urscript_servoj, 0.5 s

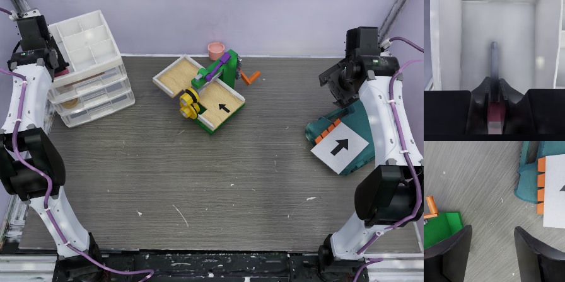R joints -2 97 98 -58 10 54, 414 -321 237, 53 -19 -82, -75 -56 -35, 50. L joints 11 112 105 -32 -13 -9, 521 441 221, 70 36 -62, 46 -89 0, 10. Camera -153 4 980, 49 -1 -87, -1 -100 0
servoj([-0.0378, 1.6874, 1.7080, -1.0099, 0.1822, 0.9359]) # right
rq_move(112) # right
servoj([0.1980, 1.9583, 1.8305, -0.5521, -0.2216, -0.1653]) # left
rq_move(227) # left

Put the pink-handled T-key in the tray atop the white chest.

servoj([0.1970, 1.9587, 1.8351, -0.5572, -0.2249, -0.1658]) # left
rq_move(183) # left
